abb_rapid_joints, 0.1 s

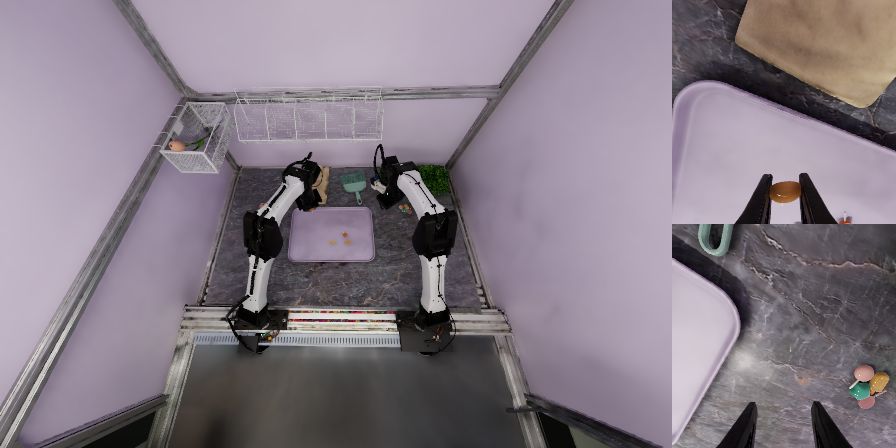R joints 13 136 124 -76 0 -23, 461 -200 80, 3 2 -100, 57 -82 0, 42. L joints -21 138 127 -74 0 -45, 455 135 70, 5 -3 -100, 42 -91 5, 19. Camera 0 0 850, 44 3 -90, 1 -100 -3
T_ROB_R: MoveAbsJ [12.8,135.7,124.4,-76.4,0.1,-23.4], vmax, fine, tool0;
T_ROB_R: g_MoveTo 41.6;
T_ROB_L: MoveAbsJ [-20.7,138.0,127.0,-74.4,-0.3,-45.3], vmax, fine, tool0;
T_ROB_L: g_MoveTo 19.1;

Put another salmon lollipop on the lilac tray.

T_ROB_R: MoveAbsJ [9.1,138.1,128.1,-77.3,0.2,-35.6], vmax, fine, tool0;
T_ROB_R: g_MoveTo 42.1;
T_ROB_L: MoveAbsJ [-24.9,138.7,130.1,-74.0,0.1,-54.1], vmax, fine, tool0;
T_ROB_L: g_MoveTo 6.0;
